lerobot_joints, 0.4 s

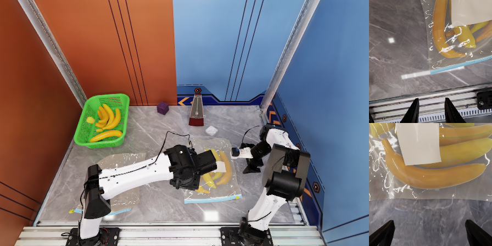R joints -19 105 72 -64 -23 -113, 301 -342 74, 2 40 -92, 100 3 3, 92. L joints -71 116 115 -83 -10 -59, 160 -67 177, 20 -3 -98, -19 -98 -1, 34. Camera -132 -63 880, 65 0 -76, 0 -100 0
{"right_j1.pos": -18.8, "right_j2.pos": 104.8, "right_j3.pos": 72.3, "right_j4.pos": -64.5, "right_j5.pos": -22.8, "right_j6.pos": -112.6, "right_grip.pos": 99, "left_j1.pos": -70.6, "left_j2.pos": 116.1, "left_j3.pos": 114.6, "left_j4.pos": -82.9, "left_j5.pos": -9.7, "left_j6.pos": -58.5, "left_grip.pos": 36}

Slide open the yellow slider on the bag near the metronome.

{"right_j1.pos": -20.4, "right_j2.pos": 107.8, "right_j3.pos": 71.5, "right_j4.pos": -62.9, "right_j5.pos": -20.9, "right_j6.pos": -114.1, "right_grip.pos": 100, "left_j1.pos": -70.6, "left_j2.pos": 115.8, "left_j3.pos": 114.6, "left_j4.pos": -82.7, "left_j5.pos": -10.1, "left_j6.pos": -58.4, "left_grip.pos": 35}
